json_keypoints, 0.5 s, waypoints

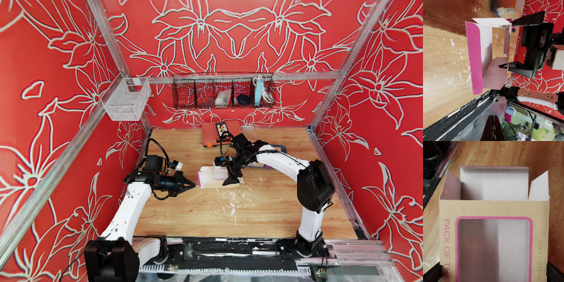R 289 20 146, -14 70 -70, 98 19 -1, 90. L 216 152 202, 14 -84 -52, 12 -51 85, 0. Camera -135 55 868, 67 1 -74, -3 -100 -4
{"right": {"points": [306.1, -64.4, 229.6, 235.0, 9.5, 146.4, 343.3, 30.2, 145.3]}, "left": {"points": [198.5, 253.5, 264.4, 217.1, 147.4, 210.5, 214.7, 157.5, 193.5]}}

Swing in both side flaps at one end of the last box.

{"right": {"points": [306.0, -64.2, 229.0, 237.0, 10.1, 145.6, 341.7, 29.8, 144.7]}, "left": {"points": [197.4, 202.2, 257.5, 212.4, 100.3, 195.2, 210.1, 111.8, 179.0]}}
